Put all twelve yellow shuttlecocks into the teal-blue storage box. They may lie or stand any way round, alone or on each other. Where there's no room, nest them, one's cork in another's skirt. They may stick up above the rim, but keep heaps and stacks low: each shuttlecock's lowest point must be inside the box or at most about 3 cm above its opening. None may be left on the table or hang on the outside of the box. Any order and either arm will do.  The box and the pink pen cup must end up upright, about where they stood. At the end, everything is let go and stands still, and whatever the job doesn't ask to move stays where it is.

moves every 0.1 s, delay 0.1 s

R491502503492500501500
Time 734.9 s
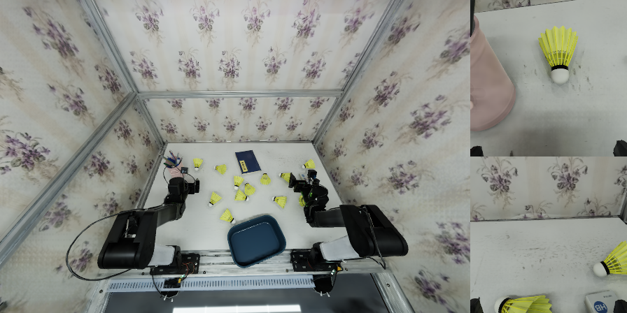C550 R587668360502514599600501497090 L434680360497547588600509499090

R483503507484500501500
R476501510478501502500
R475504511474502502500
R478518507469504502500
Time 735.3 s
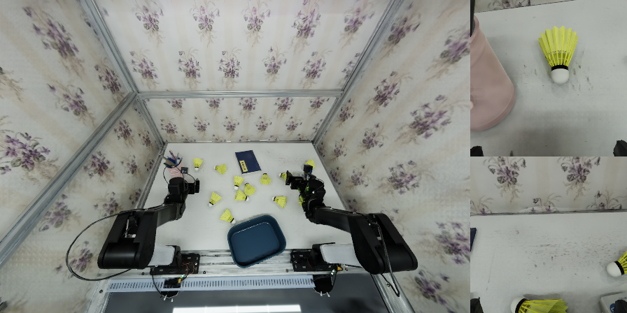C550 R581665363500524597600502500090 L434680360497547588600509499090

R480527503465505501500
R480526501465505501468
R479525501466505500468
R479525499466505500483
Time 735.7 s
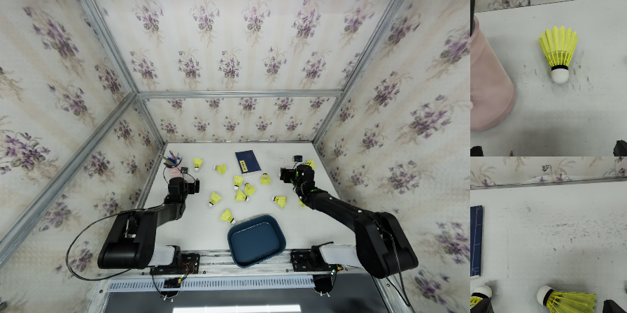C550 R572667368500549587600504498066 L434680360497547588600509499090

R479523498466505500500
R480520497467505500500
R479517496468505500500
R479516495468504499500
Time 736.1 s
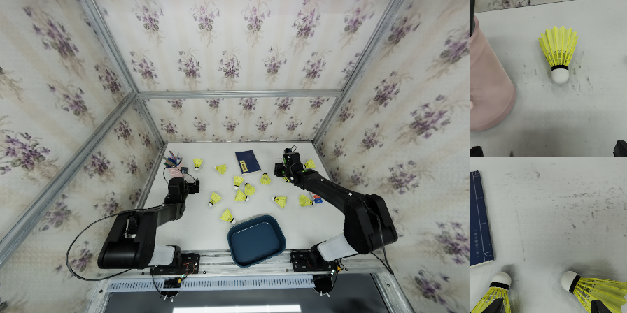C550 R563671372501573569600505494058 L434680360497547588600509499090

R477516493467504499500
R477515492468503500500
R479514489469503500500
R485513485474502500500
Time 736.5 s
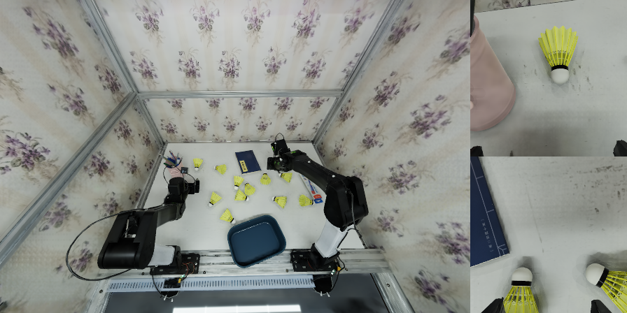C550 R555673376502588547599503490058 L434680360497547588600509499090

R488511484477502499500
R490510484480502499500
R489507488482501499500
R490506488484501500500
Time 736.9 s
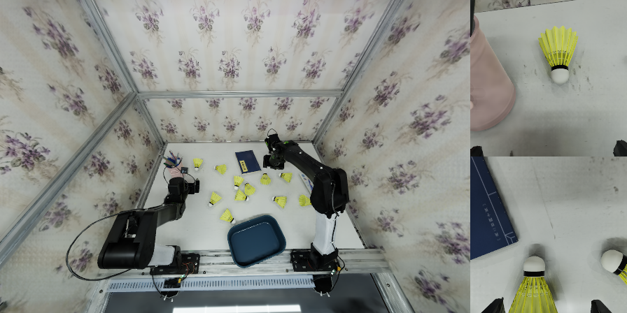C550 R551675376502595530599502488058 L434680360497547588600509499090

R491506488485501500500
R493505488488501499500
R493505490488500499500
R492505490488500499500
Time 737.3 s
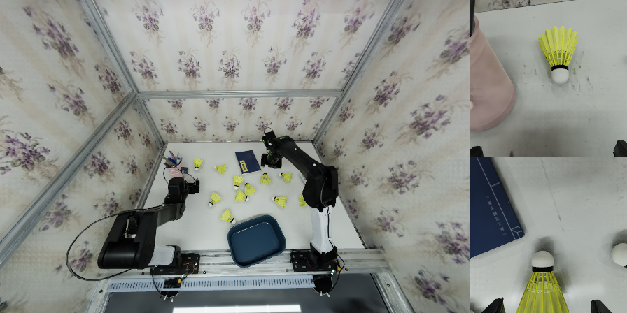C550 R549676376502598521599501487058 L434680360497547588600509499090

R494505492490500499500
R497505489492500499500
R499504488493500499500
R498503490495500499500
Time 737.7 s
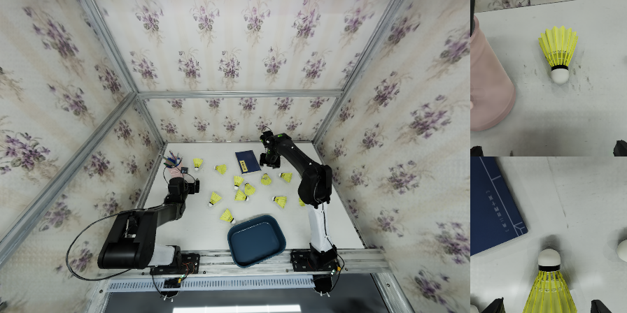C550 R547676376502599515599500486058 L434680360497547588600509499090

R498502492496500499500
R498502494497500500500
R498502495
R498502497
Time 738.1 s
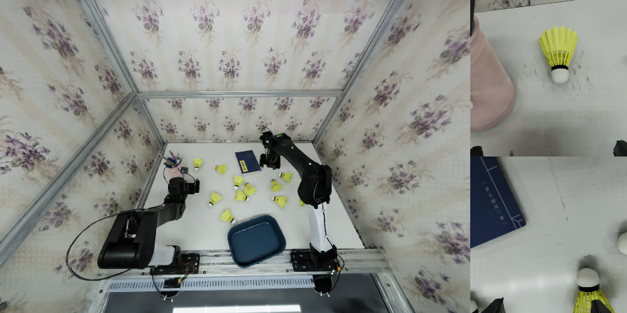C550 R547676375502599513599499486058 L434680360497547588600509499090

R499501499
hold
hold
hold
